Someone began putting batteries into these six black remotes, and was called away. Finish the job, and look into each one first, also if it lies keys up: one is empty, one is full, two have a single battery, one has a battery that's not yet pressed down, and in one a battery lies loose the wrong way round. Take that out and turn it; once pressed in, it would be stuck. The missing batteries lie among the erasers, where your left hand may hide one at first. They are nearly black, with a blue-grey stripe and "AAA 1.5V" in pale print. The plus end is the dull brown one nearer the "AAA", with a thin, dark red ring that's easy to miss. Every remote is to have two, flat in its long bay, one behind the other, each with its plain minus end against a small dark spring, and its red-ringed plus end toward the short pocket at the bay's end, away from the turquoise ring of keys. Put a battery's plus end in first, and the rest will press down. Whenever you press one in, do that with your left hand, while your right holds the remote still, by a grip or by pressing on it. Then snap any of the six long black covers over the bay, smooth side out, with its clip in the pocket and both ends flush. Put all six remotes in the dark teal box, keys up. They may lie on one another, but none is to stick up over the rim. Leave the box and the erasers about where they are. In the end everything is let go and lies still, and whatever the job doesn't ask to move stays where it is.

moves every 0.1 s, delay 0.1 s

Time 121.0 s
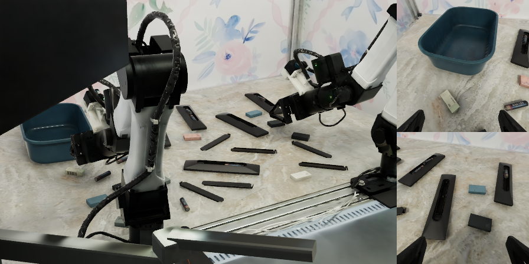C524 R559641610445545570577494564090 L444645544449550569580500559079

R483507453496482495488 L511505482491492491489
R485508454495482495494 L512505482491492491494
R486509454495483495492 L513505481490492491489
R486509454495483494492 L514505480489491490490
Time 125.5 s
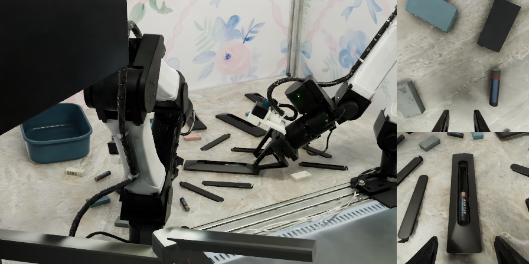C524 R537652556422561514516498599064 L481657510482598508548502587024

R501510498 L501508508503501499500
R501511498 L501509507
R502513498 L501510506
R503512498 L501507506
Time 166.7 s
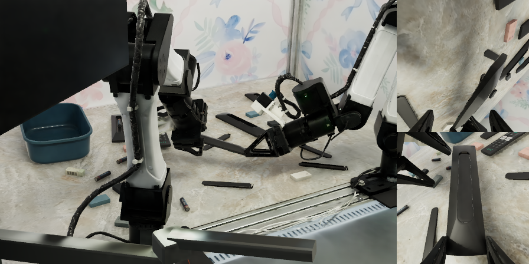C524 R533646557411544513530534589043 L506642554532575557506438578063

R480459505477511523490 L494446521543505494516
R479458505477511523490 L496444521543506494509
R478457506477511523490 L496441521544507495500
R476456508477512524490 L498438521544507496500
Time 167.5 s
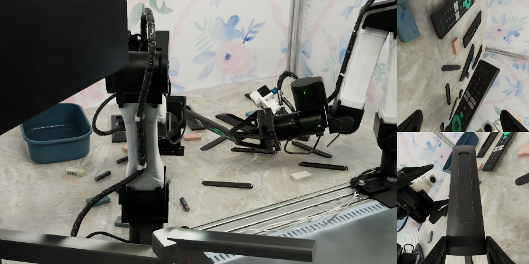C524 R525637559406529517533576555043 L495636561533537587500408539083

R477455510477515524490 L504438516540507499500
R478456510477515523490 L508437523537507499500
R478458510477515523490 L512436529533507500500
R479459511477515522490 L513439523529506500500
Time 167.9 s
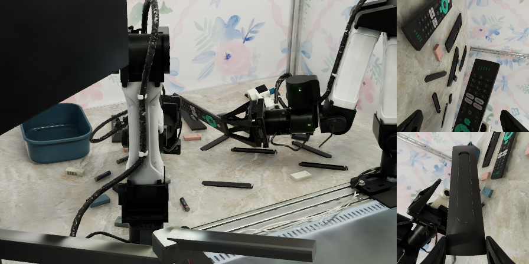C524 R520631561405520525528590533043 L494635566534521592500403523083

R480460511477515522490 L512440515525506500500
R481461511477515521490 L512447504521506500500
R481464511478516520490 L512455501518506499500
R486472509484512516490 L512457501517506499500
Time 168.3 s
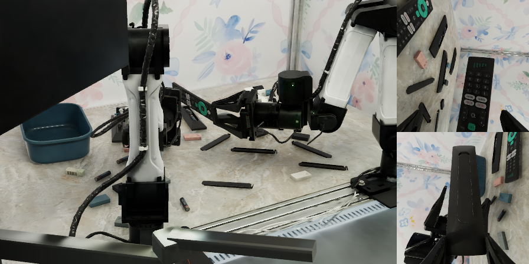C524 R514624563407513534516598509043 L493630571533513593500401514083

R492481507490508511490 L512458501516506499500
R498489506495505507490 L514463508514505500500
R498489504498503505490 L514470513511504500500
R498489502499502505490 L511479516508502500500
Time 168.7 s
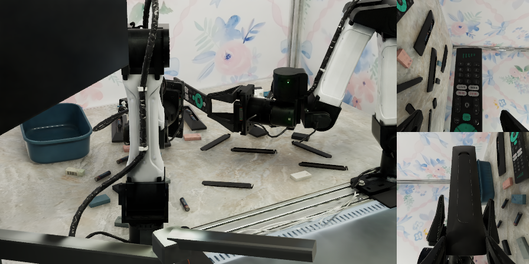C524 R512622564409510539509600497043 L496624573537504593500400505083

R497489502500502505490 L506491512504501500500
R497489501500501504490 L504499511
R497489500500500504490 L503500510
R498490499500500504490 L503499510
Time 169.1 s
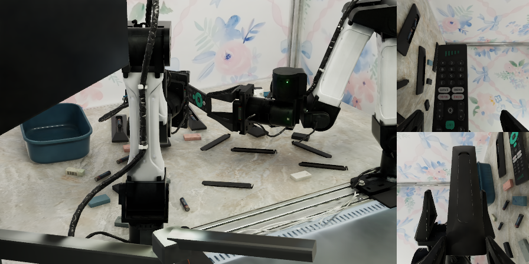C524 R512621565409509541508600496043 L499620577540500592500400500083

R499492499500500503490 L502500510
R500494499 L501501508
R500497499 L501500508
L501500509
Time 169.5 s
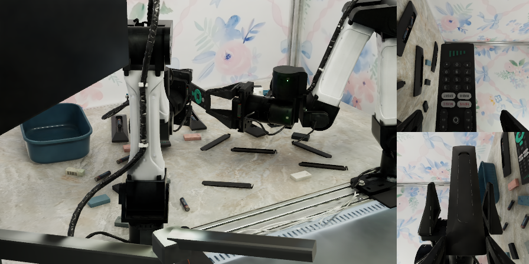C524 R512619564409507541506600496043 L500620579540500591500400499083

L500501507
L499502505
L498503502
L498502502
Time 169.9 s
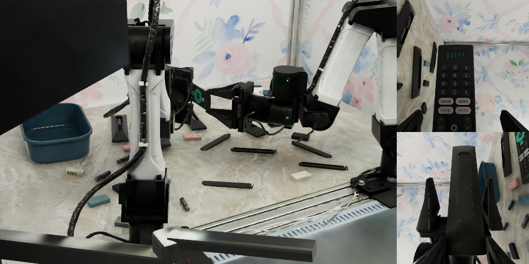C524 R512619564409507541506600496043 L501619581540499592500400499083

L498502502
L498502502
L499502502
hold
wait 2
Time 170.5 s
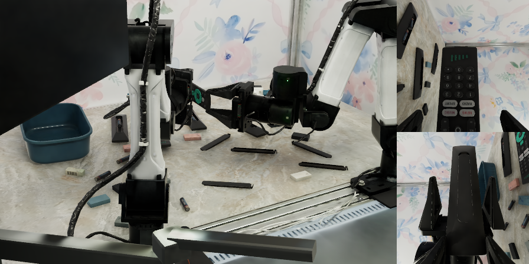C524 R512619564409507541506600496043 L500620581539500592500400500083

hold
L500499500501500500460
L500498500501500500460
L500499500500500500464
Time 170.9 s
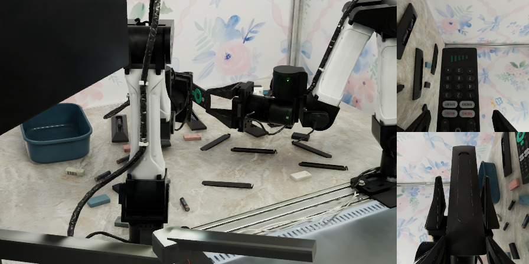C524 R512619564409506541505600496043 L500620581539500592500400500055

L500498499501500500485
R500502500 L500498499500500500487
L500498499501500500487
R500502500 L500498499501500500487
R500502500
R500502500
R500502500500500499523
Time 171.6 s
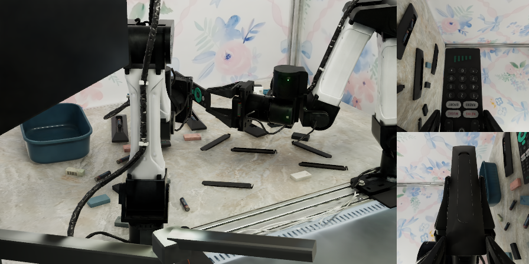C524 R512619564409506541505600496043 L500621581539500592500400500044

R500502500500500499523
R500502500500500499516
R500503500
R500504500
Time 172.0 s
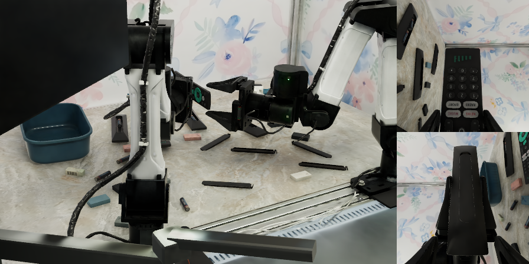C524 R512618564409505541504600496064 L500620581539500592500400500044

R500504500
R514506499502500497500 L489499495499500503490
R528508498503499495500 L478501491497500507490
R537513503507499488500 L465502492495500514490
R536516510511499482500 L457504496492500520490
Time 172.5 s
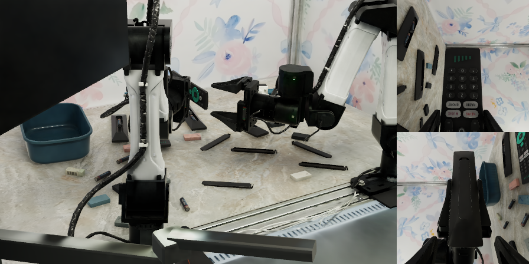C524 R518618564409506541506600498064 L495619580537501593504400500044

R530522516514498477500 L458510500489502524490
R527533521516498472500 L461512504487504526490
R524543523517497467500 L461514505486505527490
R523546522516495466500 L461516504486505527490
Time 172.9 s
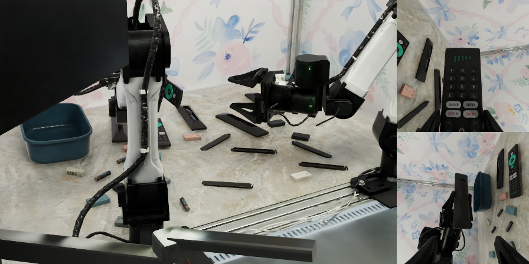C524 R525616570411512544518598510064 L481619581532514594524403506044

R522546522516494466500 L461516503485505527490
R521544521515494466500 L461515503485504526490
R519542521515494467500 L461516504485504526490
R518538522515494468500 L459520504484504525490
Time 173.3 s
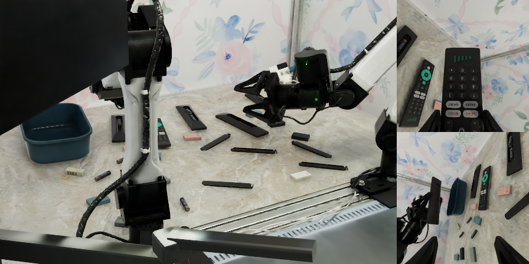C524 R531623579416529547543587525064 L466618585526530592549414514044

R516531524515494470500 L457524504483503525490
R515527525515493472500 L455524503483502525490
R515526525515493472500 L455522503484502525490
R515528525515494472500 L454521503485501525490
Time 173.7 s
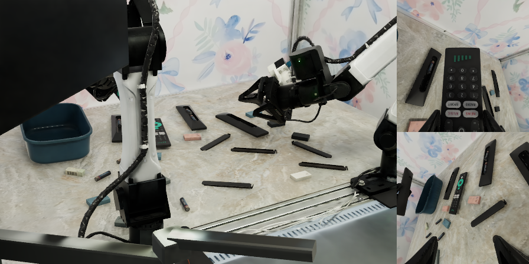C524 R536630588426543551565565539064 L451621588516547587571433523044

R515530525514494471500 L453521502485501525490
R516530526514495471500 L452521502485501525490
R516529528514495472500 L452522502485501525490
R516528528515495473500 L452523503485500526490
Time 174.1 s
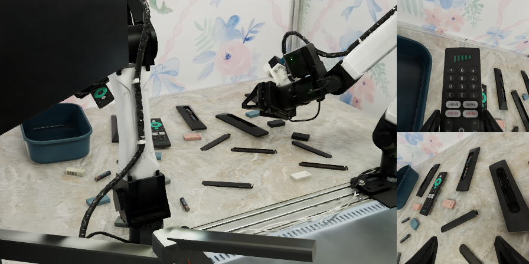C524 R539635595435552555576543548064 L438624591505557582583453528044

R516527527514496474500 L456526501486500524490
R516524525513497477500 L460526500487500522490
R514519522512498480500 L466524498488500518490
R512517518509499485500 L473522498491500513490
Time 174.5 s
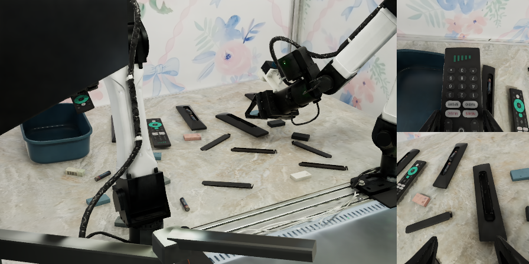C524 R542642602445559560581518556064 L426630593490564576592476532044

R509515515507500489500 L479519498493500508490
R507512514506500492500 L483517498495500505490
R505510513505501494500 L484514499497500504490
R505508512504501496500 L486510500498500503490
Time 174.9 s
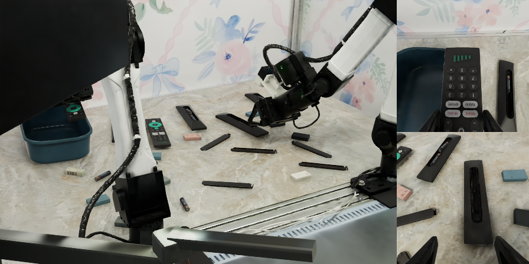C524 R543646605451561563581505558064 L422636593485568572593486533044

R505508511503501497500 L487509500
R505508510503501497500 L488510500499500502490
R505509509503502497500 L488512500
R505509508502502497500 L489511499
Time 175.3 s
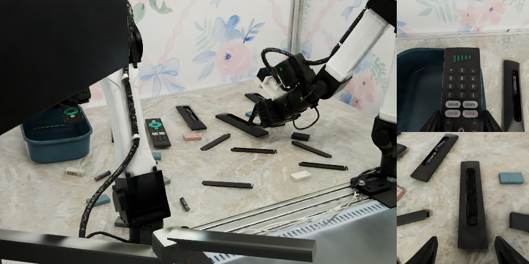C524 R544648607452560564581501559064 L420637593484568572594488532044

R505508506501502497500 L490510498
R505506505 L492509497
R505505505 L493508497
R505505505 L493508497
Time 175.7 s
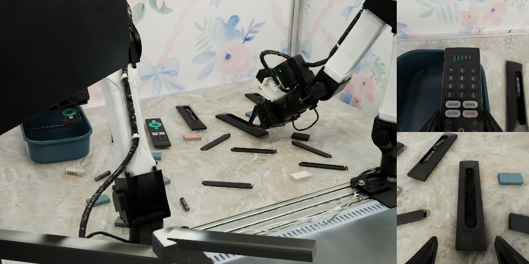C524 R544648607453560565581499559064 L419638594483567572594489532044

R505505505 L493508497
R504505504 L494507497
R502503502 L497503498
hold
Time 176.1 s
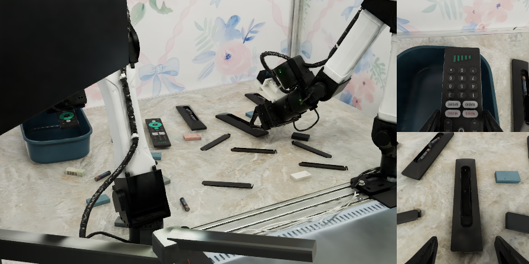C524 R545650608455561566581498558064 L418641593483568571594489533044

L502498501
L502498501
L502499500
L502500500
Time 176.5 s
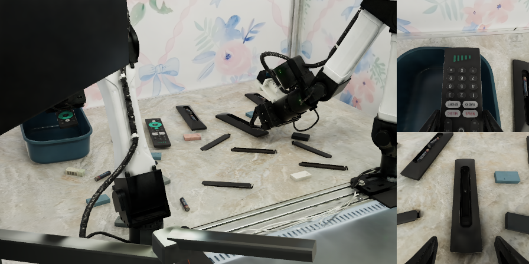C524 R545650608455560566582498558064 L417640593483568571594489533044

L502501500
hold
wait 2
R500509500 L500514499501500498490
R501518500 L499529497502500496490
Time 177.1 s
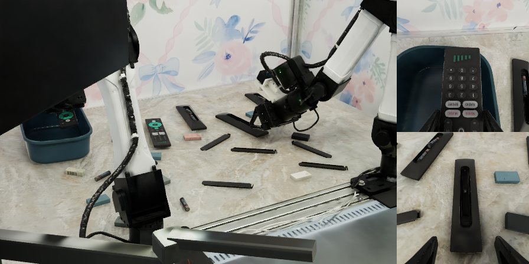C524 R545650609455560566582498558064 L418640593483569571594489533044

R501517500 L498529497502500496490
R502516499 L499538494499499495490
R501511499 L500538494497498495490
R500507499 L501533496497499496490
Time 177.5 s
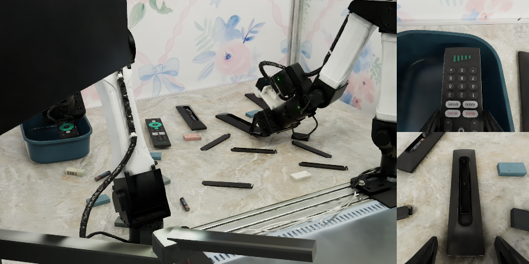C524 R544655609456561566582498558064 L418649592486570570594486532044

R502506498 L502531495496499496490
R502502498 L502525495497499496490
R502502498 L501519495498499497490
R503503497 L501513496
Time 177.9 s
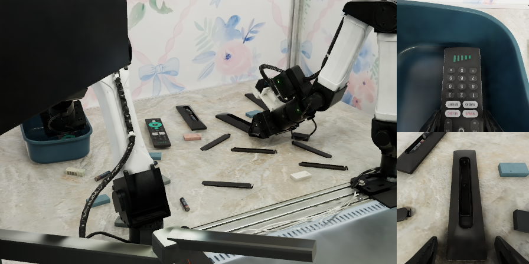C524 R544656609455560566582498558064 L418656592489573567593484533044

R504504497 L500510496
R504504497 L500508496
R502503498 L500507496
R500501499500500500468 L500508496500498499514
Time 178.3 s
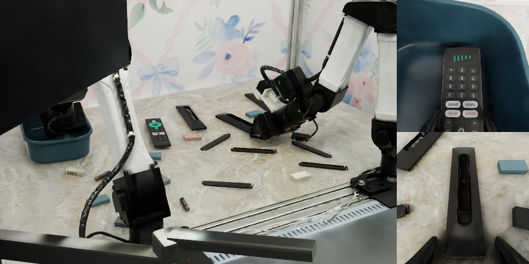C524 R545657609455560566582498557064 L418657592489573567593484532044

R499500499500500500468 L500508496500498499507
R499500499500500500483 L500508496
R499500499500500500491 L500508495
R499500499500500500491 L501507495498499498500
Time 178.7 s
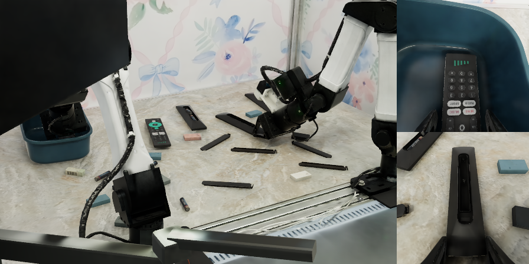C524 R545657609455560566582498557043 L418658591488572568593484533050

R500500499500500500491 L501506497
L501505498
R496486500502500504490 L500489500501500501500
R493471500505500507490 L499471502504500503500
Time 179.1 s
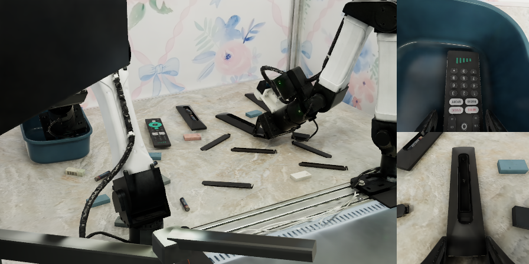C524 R545657609455560566582498557043 L418658591488572568593483534050

R490459492507496509490 L499466502505500504500
R487451484508492511490 L499462503506500504500
R486454478507489510490 L499462503506500504500
R487467470504487506490 L495463495504500503500
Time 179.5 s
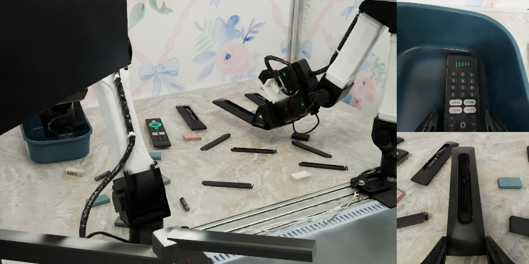C524 R543646606448552568580501560043 L418655592487571570593484533050

R486478462502485503490 L492464487502500502500
R487484457501484502490 L490462481
R487490455501484501490 L494461472497502501500
R487493455500485501490 L502463466493503501500
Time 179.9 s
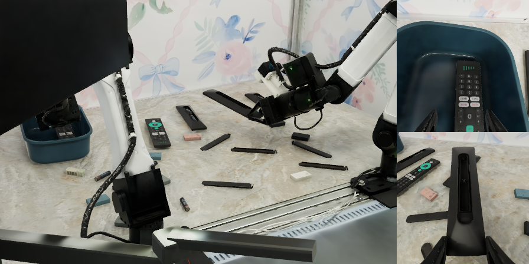C524 R539639593436547560569502572043 L414647587485570570592483536050

R486495456500485501490 L508467463490504500500
R487499457500486501490 L515471460488505499500
R487502458499487501490 L521475458487505498500
R488504460499487501490 L523478457487504498500
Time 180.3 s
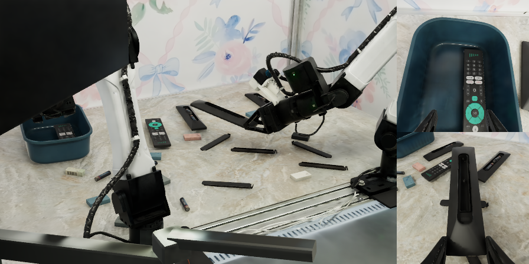C524 R536640580428549550557501582043 L415641578487576564592485536050

R489510466499488500490 L528480456486504498494
R490518471499488498490 L531485454485504498494
R491522473499488497490 L531489454485503499500
R492518478499490498490 L533492454484503499495
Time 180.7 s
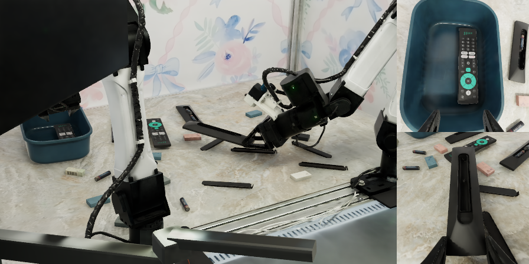C524 R534647569426554539546499589043 L422635566492583556593486535045

R493512484500492499490 L535493455484503499495
R493508489500494500490 L534493457484503499500
R494505493500496500490 L538494457484504499495
R496503494499497500490 L539495457484504498495
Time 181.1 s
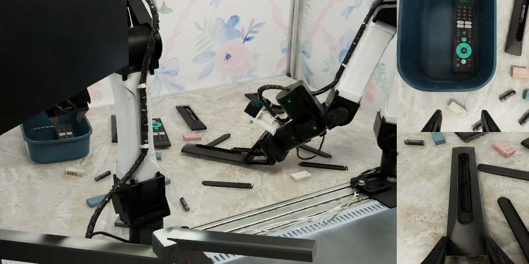C524 R534655565428560534541497591043 L430634555494589544592488536039

R496502495 L539495457484503498500
R496500495 L539496457484503498495
R496500495 L539497456484502498495
R498499495 L538498456484502498500
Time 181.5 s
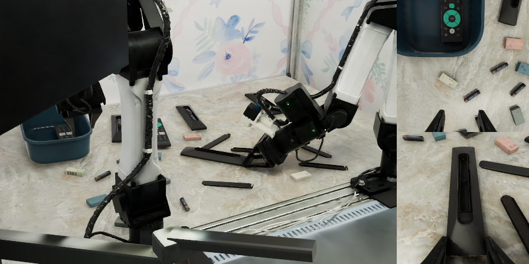C524 R534656565428560534540497591043 L440633545498594533593490534033

R498499495 L539498456484501498494
R498499495 L539499456484501498495
R498499495 L538499457484501498500
R498499496 L538500457484501498500
